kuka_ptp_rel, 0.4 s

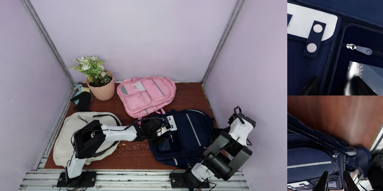R joints -46 86 64 -75 -7 39, 166 -448 108, -1 19 -98, -100 -6 0, 21. L joints -63 120 79 -10 3 4, 235 -167 48, 24 -58 -78, -92 -38 0, 57. Camera -120 -71 876, 64 2 -77, 1 -100 -1

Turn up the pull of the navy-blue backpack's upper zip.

R: PTP_REL {A1 -0.01, A2 0.10, A3 0.05, A4 0.03, A5 0.11, A6 -0.25}
R: GRIP(21.0)
L: GRIP(56.2)
